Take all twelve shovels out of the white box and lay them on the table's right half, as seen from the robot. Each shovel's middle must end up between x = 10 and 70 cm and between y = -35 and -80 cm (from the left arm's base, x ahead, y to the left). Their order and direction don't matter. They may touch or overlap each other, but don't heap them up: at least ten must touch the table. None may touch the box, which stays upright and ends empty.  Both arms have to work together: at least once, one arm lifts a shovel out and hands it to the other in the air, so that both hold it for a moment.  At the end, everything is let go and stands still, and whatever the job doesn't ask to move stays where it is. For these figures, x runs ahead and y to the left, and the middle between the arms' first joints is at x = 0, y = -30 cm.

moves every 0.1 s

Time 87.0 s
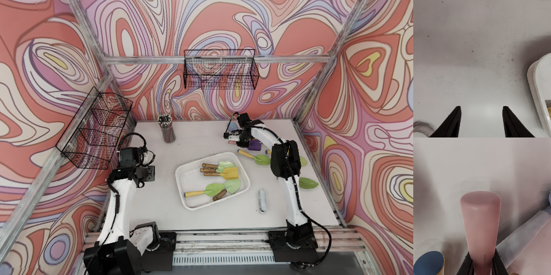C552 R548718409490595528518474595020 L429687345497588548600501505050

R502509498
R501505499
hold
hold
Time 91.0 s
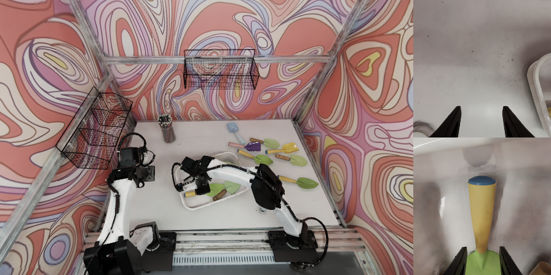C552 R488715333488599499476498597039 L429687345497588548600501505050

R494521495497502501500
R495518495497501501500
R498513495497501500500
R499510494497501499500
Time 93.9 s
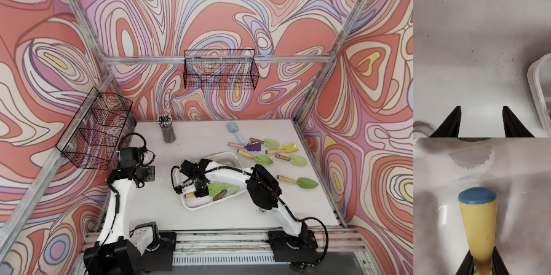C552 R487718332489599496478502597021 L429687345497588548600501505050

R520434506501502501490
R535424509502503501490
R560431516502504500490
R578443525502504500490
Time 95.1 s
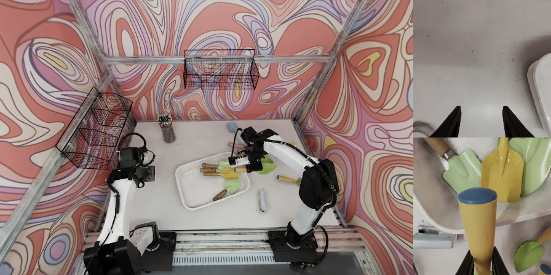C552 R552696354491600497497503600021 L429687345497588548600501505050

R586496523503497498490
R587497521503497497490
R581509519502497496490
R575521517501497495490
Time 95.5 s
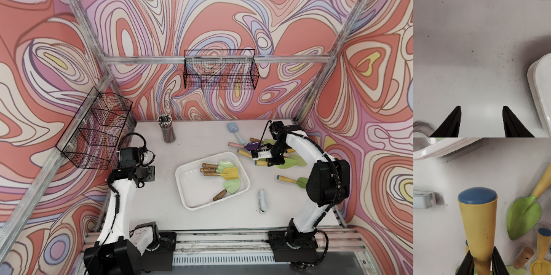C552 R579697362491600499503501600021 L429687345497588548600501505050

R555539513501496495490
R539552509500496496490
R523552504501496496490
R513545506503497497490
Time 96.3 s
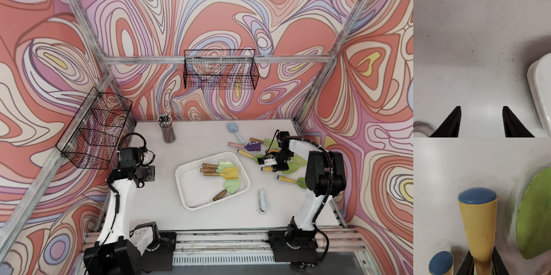C552 R590719365493600499501501600021 L429687345497588548600501505050

R508504499500499497490
R508503497500499497490
R508503495499499497490
R508503495499500497490
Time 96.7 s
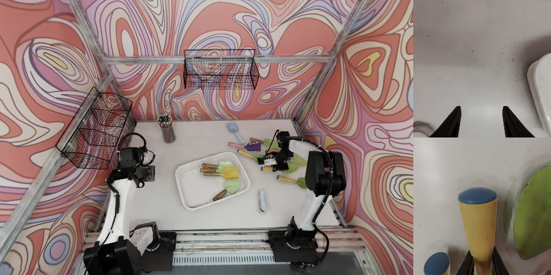C552 R591720365494600500501500600021 L429687345497588548600501505050

R507502495
R505501497
R503500499
hold
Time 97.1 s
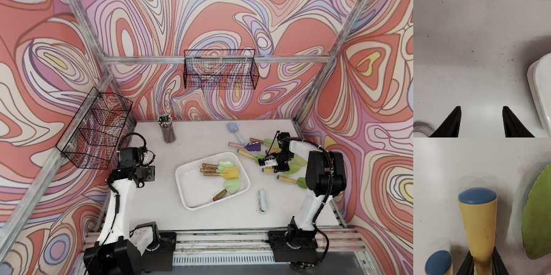C552 R592720364496600499501501600021 L429687345497588548600501505050

hold
hold
R499498500500500500514
R499498500500500500513
R500489499500500500511
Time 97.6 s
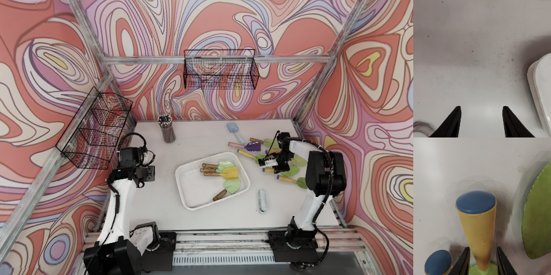C552 R593720365496600499501501600032 L429687345497588548600501505050

R499480499
R497461498
R495442498
R478429497502500501500
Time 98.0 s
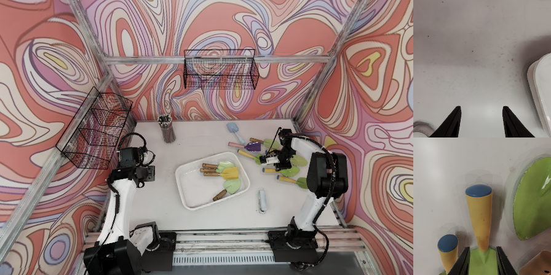C552 R593711365496600500501500600032 L429687345497588548600501505050

R462426491
R438445485497501502500
R423465481495502502500
R417484480494504503500
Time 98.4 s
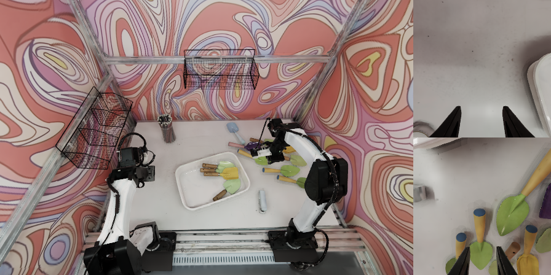C552 R574695364496600503496497600032 L429687345497588548600501505050

R416493484496506503500
R416497490497508503500
R414501493497508503500
R413503494497508503500
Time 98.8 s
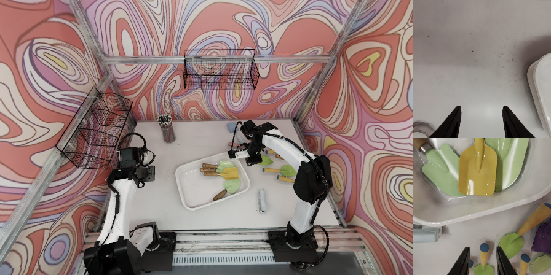C552 R547694361495600502495498600032 L429687345497588548600501505050

R414504494497508503500
R421507493497508503500
R428512493497508503500
R443517492496507502500
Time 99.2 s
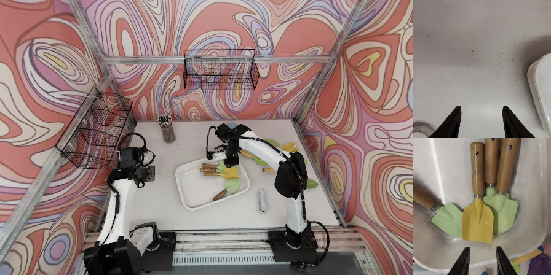C552 R522696361493600503498497600032 L429687345497588548600501505050

R453520493497506502500
R467518494497505502500
R474515496498504503500
R480508500499504503500
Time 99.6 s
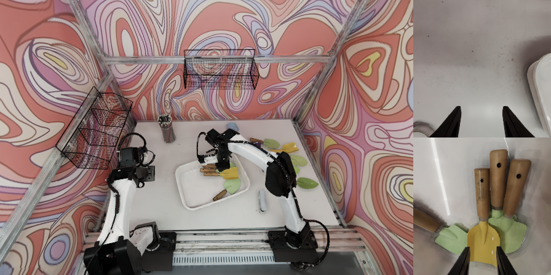C552 R515702359495600500501500600032 L429687345497588548600501505050

R483503501500503504500
R485501500500502504500
R487501499500501504500
R487501498500500503500
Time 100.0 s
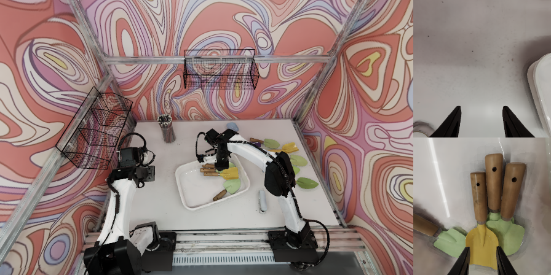C552 R514703360494600501503499600032 L429687345497588548600501505050

R488501498499500503500
R489501498
R492501499
R496501500
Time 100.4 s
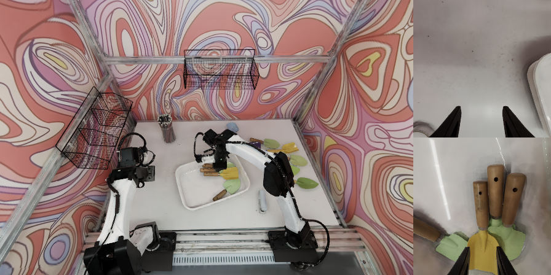C552 R511703359492600500503500600032 L429687345497588548600501505050

hold
hold
hold
hold
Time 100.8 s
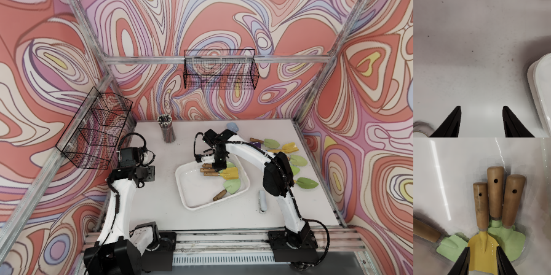C552 R511703359491600500503500600032 L429687345497588548600501505050

hold
R502509498
R502519497500498500500
R503529495500497499500
R503533494500496499500
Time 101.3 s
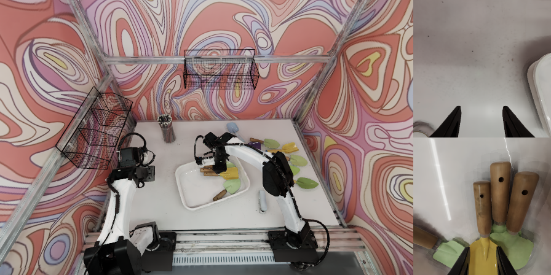C552 R511709358492600499503501600032 L429687345497588548600501505050

R499529497501496501500
R497526499502497501500
R497523500502497501500
R498522500
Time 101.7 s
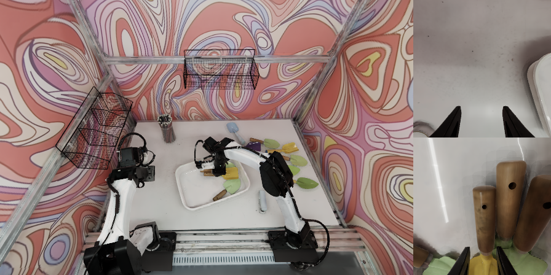C552 R510716358491600500501500600032 L429687345497588548600501505050

R500520499
R502517498
R503512497
R503509497
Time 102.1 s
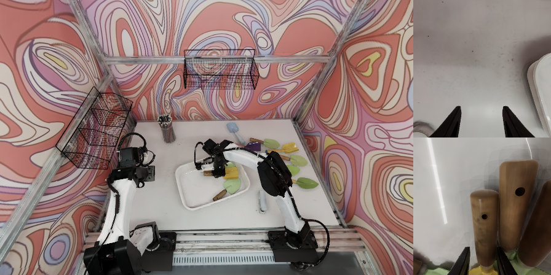C552 R510719358491600500501500600032 L429687345497588548600501505050

R503508497
R503507497
R503507497
R503507497
R503506497
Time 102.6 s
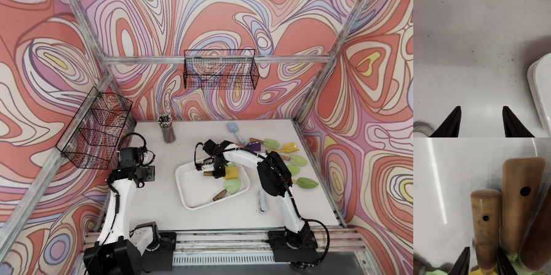C552 R510720358491600500500500600032 L429687345497588548600501505050

R502504498
R502502499
hold
R502500500
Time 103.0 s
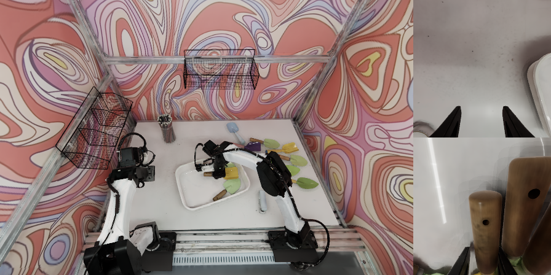C552 R510721357491600500499500600032 L429687345497588548600501505050

R502500500
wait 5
R501500500500501500468
R501500500500501500468
R501500500500501500480
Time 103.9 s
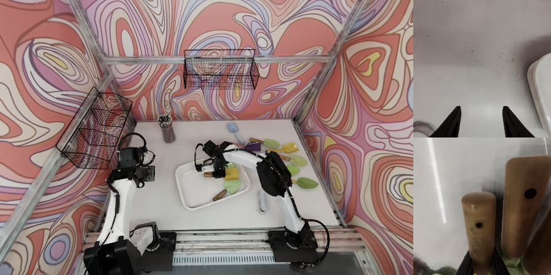C552 R510721357491600500499500600022 L429687345497588548600501505050

R501499500500500500480
R501499500500500500480
R500490500
R499482499
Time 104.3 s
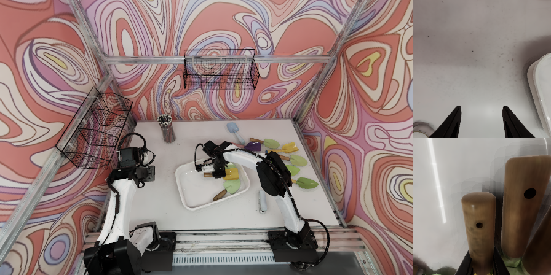C552 R510721357491600500499500600022 L429687345497588548600501505050

R497466498
R495450498
R501432496501504501490
R511421491501506501490
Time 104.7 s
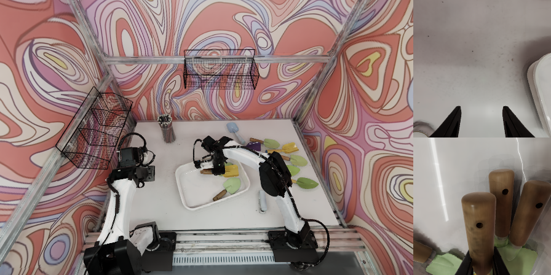C552 R510711357492600499500501600022 L429687345497588548600501505050

R540430484500510500490
R564439480501511501490
R583461479501513501490
R590481485501514501490
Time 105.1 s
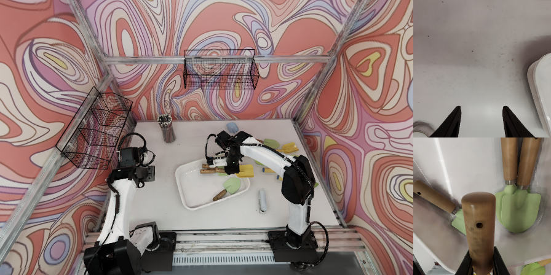C552 R529697350493600498511502599022 L429687345497588548600501505050

R586496489502513502490
R578502492504511503490
R575502493506509504490
R574499495507508504490
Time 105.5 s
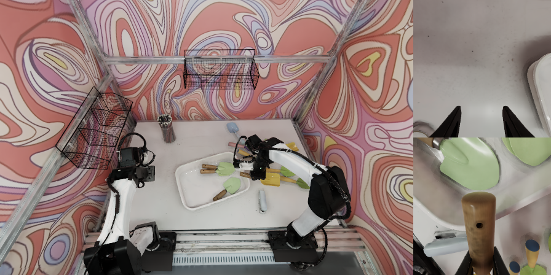C552 R559701344495600496528505596022 L429687345497588548600501505050

R575499495507507504490
R576501494507506503490
R577503492506505503490
R577504491506504502490
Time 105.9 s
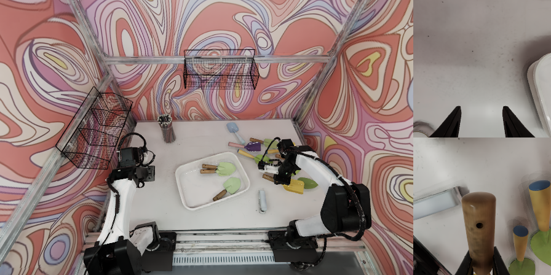C552 R587703339494600499543504590022 L429687345497588548600501505050

R573506492506503502490
R570509492506502502490
R557517494505500502490
R548525497505499502490
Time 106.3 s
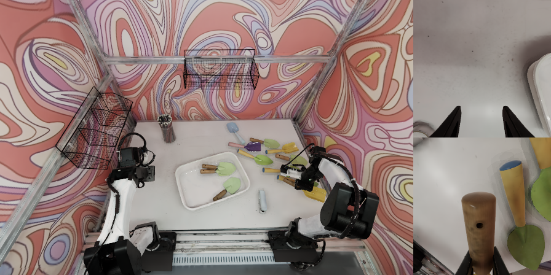C552 R611708334493600501553503585022 L429687345497588548600501505050

R530531501504497502490
R519532504505497501490
R509524508506497500490
R505517510507498500490
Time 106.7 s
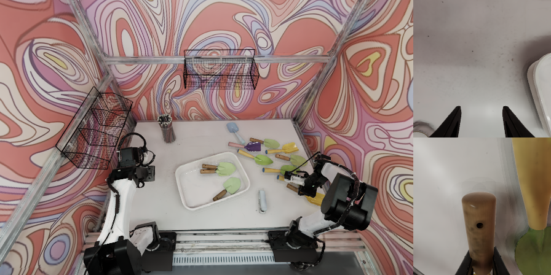C552 R616719332492600500552504586022 L429687345497588548600501505050

R504508511506498500490
R503502510505499501490
R502498508504499501490
R501497506504500501490
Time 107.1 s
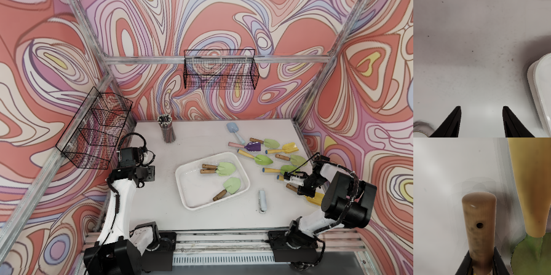C552 R617721334493600502550502586022 L429687345497588548600501505050

R500497505503500501490
R500497504503500502490
R500497503
R500497503
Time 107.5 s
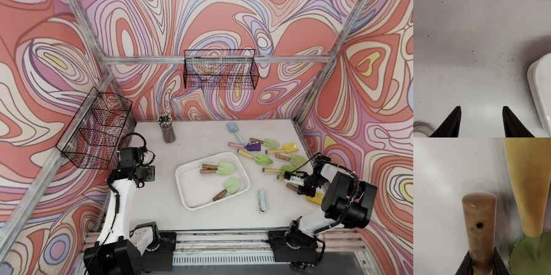C552 R617721334492600503551501586022 L429687345497588548600501505050

R500497503
R500497502
R501497502
R501497502
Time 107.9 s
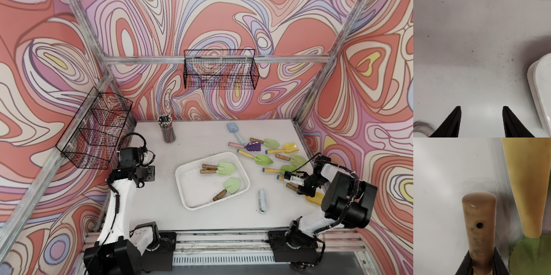C552 R617721334491600504550501586022 L429687345497588548600501505050

R501497502
R501497502
R501498501
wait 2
R500499499500500499514
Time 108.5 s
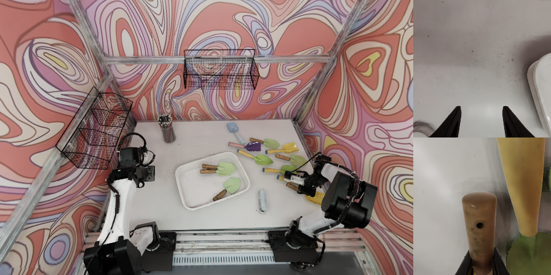C552 R617721335491600505550500586022 L429687345497588548600501505050

R500498499500500499511
R499490498500500500509
R497483497
R488468498499499500500
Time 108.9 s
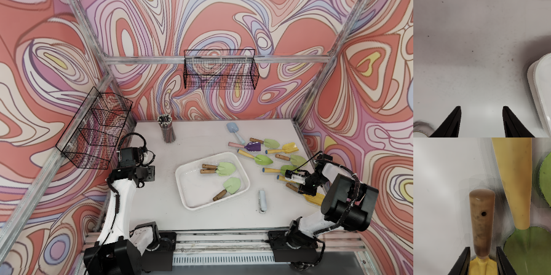C552 R617717335492600506550498586032 L429687345497588548600501505050

R479457499500497500500
R457456503500494500500
R439460506500493501500
R425474509499493501500
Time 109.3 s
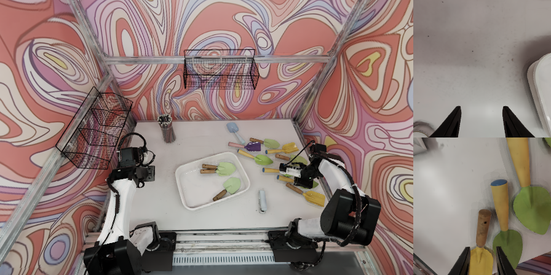C552 R603702340493599512539492592032 L429687345497588548600501505050

R423483511499495501500
R425489516500498500500
R427490520501499498500
R429492525502500497500
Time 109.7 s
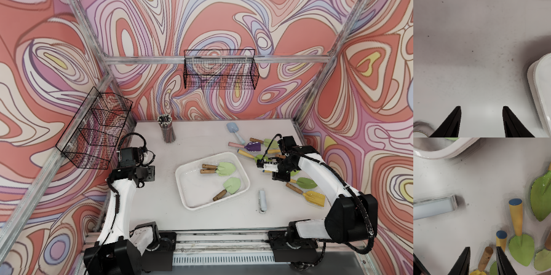C552 R576695345490599513526490596032 L429687345497588548600501505050

R429494527503500497500
R429494528504499497500
R428493530505499497500
R426493531506498497500
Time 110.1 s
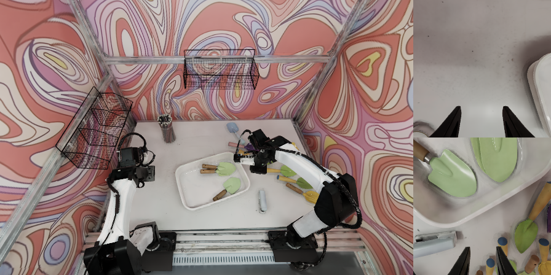C552 R550691353489598516517486598032 L429687345497588548600501505050

R426494530506497497500
R427497529506496496500
R428500528505496496500
R436514525505496496500
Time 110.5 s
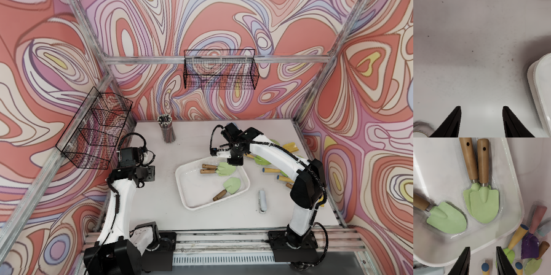C552 R524687362488597521508480598032 L429687345497588548600501505050

R444527521504496495500
R464540514503497495500
R475545512503498496500
R487539510504499497500
